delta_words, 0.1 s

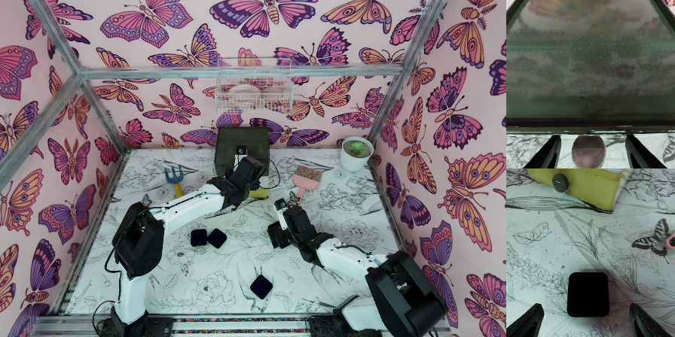R 88 833 419, -31 72 62, 89 0 45, 82. L -43 728 577, 1 57 82, 100 0 -2, 60. Camera 907, -1 77 64, 100 1 0

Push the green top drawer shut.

R right 0 open 1 L left 2 up 8 near 21 tipaway 6 ccw 1 tipright 2 close 1
